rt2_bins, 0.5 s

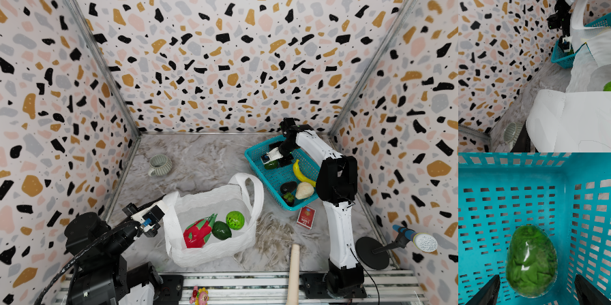R 511 -184 58, 18 22 -96, 88 40 26, 78. L 184 235 302, 82 -54 -17, -53 -61 -59, 7. Camera -54 60 794, 64 -2 -77, -1 -100 1

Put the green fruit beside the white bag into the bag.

0 129 128 126 128 128 129 62 128 128 128 128 128 128 255
